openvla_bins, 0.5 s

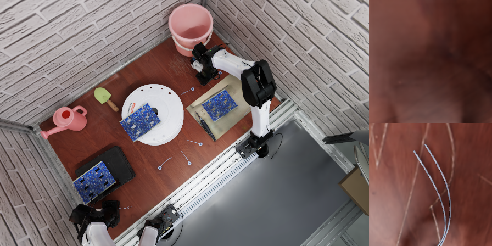R 112 -230 968, -2 20 98, 76 -64 15, 37. L -321 406 835, -1 22 98, -8 -97 22, 37. Camera 918, 0 -22 -98

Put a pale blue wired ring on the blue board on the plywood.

129 129 129 128 128 126 103 128 128 128 128 128 128 103
